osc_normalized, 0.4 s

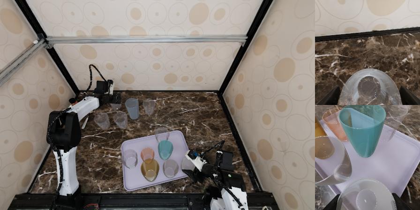R 155 -217 79, 45 63 -63, 80 -60 -3, 73. L 597 232 93, 70 -8 -71, -12 -99 0, 92. Camera -61 -58 798, 64 -1 -77, -1 -100 1

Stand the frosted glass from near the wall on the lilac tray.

[-0.001, -0.001, -0.001, 0.002, 0.004, 0.003, -0.45, -0.002, -0.002, -0.002, -0.001, 0.004, 0.001, -0.99]
